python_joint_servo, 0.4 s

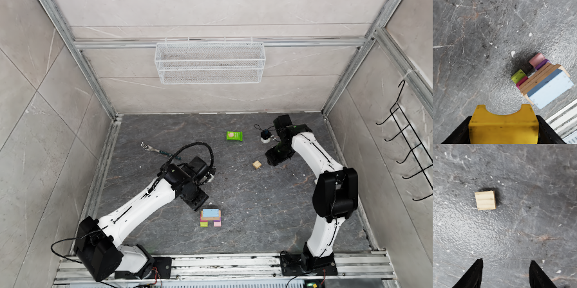R joints 11 111 92 -63 -3 -21, 397 -222 102, 13 8 -99, 53 -85 0, 48. L joints -42 83 70 -67 0 2, 214 113 147, 12 -12 -98, -68 -73 1, 58. Camera -86 39 964, 55 -1 -83, -2 -100 0
right.servo_j([0.192, 1.942, 1.608, -1.092, -0.051, -0.371])
right.gripper.move(0.048)
left.servo_j([-0.728, 1.445, 1.221, -1.168, 0.006, 0.029])
left.gripper.move(0.058)

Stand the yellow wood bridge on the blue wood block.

right.gripper.move(0.049)
left.servo_j([-1.020, 1.572, 1.366, -1.260, -0.140, -0.888])
left.gripper.move(0.036)
